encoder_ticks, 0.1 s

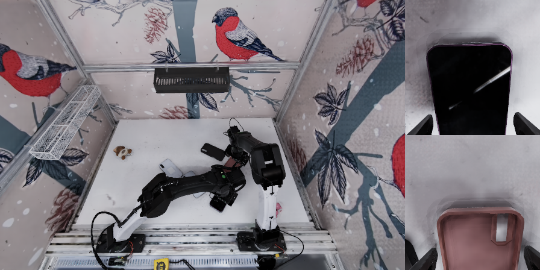R joints 11 120 85 -48 8 48, 410 -248 16, 13 -10 -99, -61 -79 0, 93. L joints -67 136 113 -58 -4 -33, 198 -152 28, 14 -11 -98, -57 -82 1, 84. Camera -127 -60 883, 64 1 -76, -1 -100 -1
2170,3413,3011,1507,2136,2593,93,1282,3593,3335,1392,1997,1676,84

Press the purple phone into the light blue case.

2170,3413,3011,1507,2136,2593,93,1283,3588,3351,1370,1997,1676,86
